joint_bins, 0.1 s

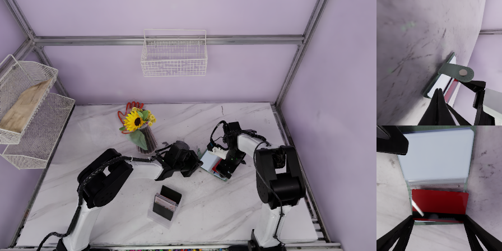R joints 8 106 67 -46 -5 -44, 336 -239 29, 6 10 -99, 79 -61 -1, 85. L joints -45 129 75 13 12 -83, 365 -123 23, 38 -68 -63, 35 -52 78, 0. Camera -115 -65 882, 63 -1 -78, -2 -100 0

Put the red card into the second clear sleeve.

129 129 129 128 129 129 218 128 128 128 128 128 128 1
